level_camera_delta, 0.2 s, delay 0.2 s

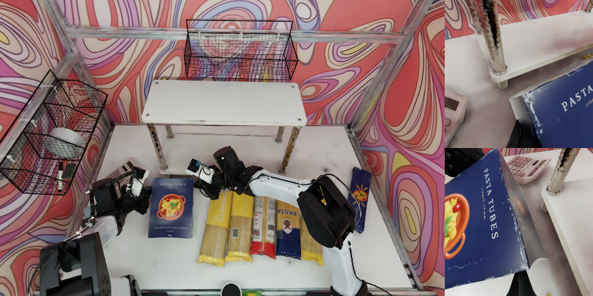R -84 787 468, -78 61 17, 23 1 97, 0. L -240 787 454, 45 49 75, 87 -3 -50, 0. Camera 891, 1 78 63, 100 -1 0

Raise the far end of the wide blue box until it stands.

R490429498508500513500 L525446488501508493500
